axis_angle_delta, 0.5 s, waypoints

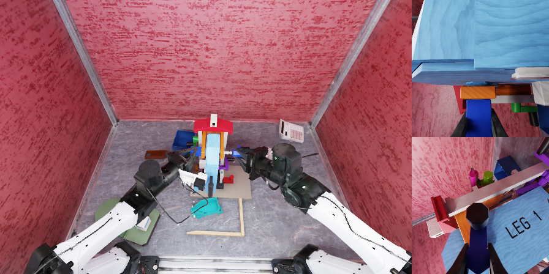R 301 -74 311, 69 64 -33, -44 2 -90, 22. L 303 82 311, 75 -67 0, 1 1 -100, 24. Camera -122 37 898, 65 1 -76, 2 -100 1

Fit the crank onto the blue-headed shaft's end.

right position: 0.1 0.4 0.1; rotation: -0.95 -0.29 0.12 0.1; gripper: 0.0
left position: -0.5 -0.6 -0.1; rotation: 0.00 0.05 -1.00 2.0; gripper: 0.0
